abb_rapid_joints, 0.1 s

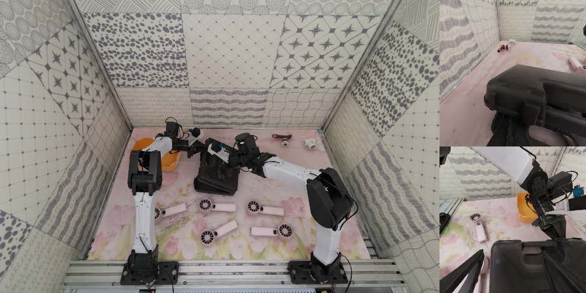R joints 37 111 80 -2 -39 -23, 364 90 184, 15 89 -42, 99 -17 1, 89. L joints -4 138 107 -29 68 59, 516 121 102, 13 -94 -32, -99 -14 1, 0. Camera -120 62 886, 64 -1 -77, -1 -100 1
T_ROB_R: MoveAbsJ [36.7,110.8,80.0,-2.0,-38.9,-23.4], vmax, fine, tool0;
T_ROB_R: g_MoveTo 88.7;
T_ROB_L: MoveAbsJ [-3.6,138.1,107.2,-29.3,67.6,58.7], vmax, fine, tool0;
T_ROB_L: g_MoveTo 0.0;

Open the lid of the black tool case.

T_ROB_R: MoveAbsJ [34.0,104.8,77.5,-7.7,-42.3,-25.7], vmax, fine, tool0;
T_ROB_R: g_MoveTo 90.0;
T_ROB_L: MoveAbsJ [-5.8,135.8,106.5,-26.9,67.0,53.8], vmax, fine, tool0;
